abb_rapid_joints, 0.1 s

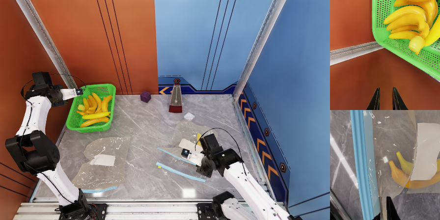R joints 21 53 41 -57 -5 -46, 177 -223 116, 29 19 -94, 89 -40 20, 7. L joints 19 110 107 -41 1 93, 498 476 259, 69 22 -69, -66 -18 -73, 18. Camera -132 -63 880, 65 0 -76, 0 -100 0
T_ROB_R: MoveAbsJ [21.4,53.0,40.8,-57.3,-5.0,-45.7], vmax, fine, tool0;
T_ROB_R: g_MoveTo 7.3;
T_ROB_L: MoveAbsJ [19.3,109.5,107.0,-41.4,1.5,92.8], vmax, fine, tool0;
T_ROB_L: g_MoveTo 18.3;

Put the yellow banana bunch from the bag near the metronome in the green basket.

T_ROB_R: g_MoveTo 0.0;
T_ROB_L: MoveAbsJ [19.3,110.3,107.0,-41.5,1.1,92.7], vmax, fine, tool0;
T_ROB_L: g_MoveTo 18.6;
